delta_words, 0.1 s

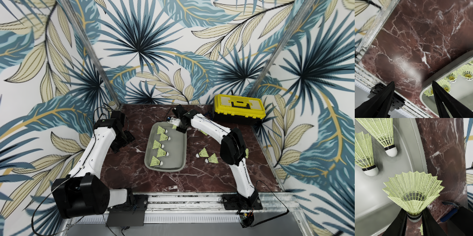R 40 705 475, -10 92 38, 37 -32 87, 26. L -289 639 302, -11 99 12, 71 0 71, 74. Camera 798, 1 78 62, 100 -2 0

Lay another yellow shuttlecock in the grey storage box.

R left 26 away 1 tipaway 1 ccw 7 tipleft 2 close 14 L right 0 tipaway 0 open 1
